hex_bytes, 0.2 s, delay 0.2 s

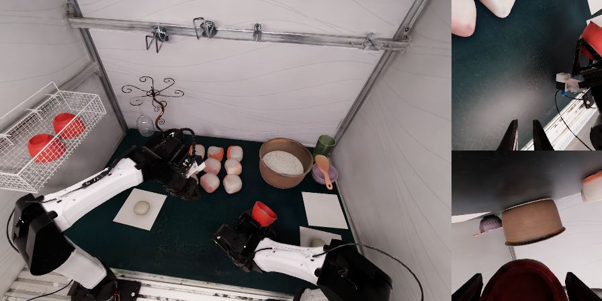R 150 698 336, 45 33 83, -81 -25 53, 80. L -80 616 372, 53 84 4, 74 -44 -51, 17. Camera 804, 3 72 69, 100 -4 0

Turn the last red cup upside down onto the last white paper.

7907948E98BB80B8E336682474E76586B8F778AD54
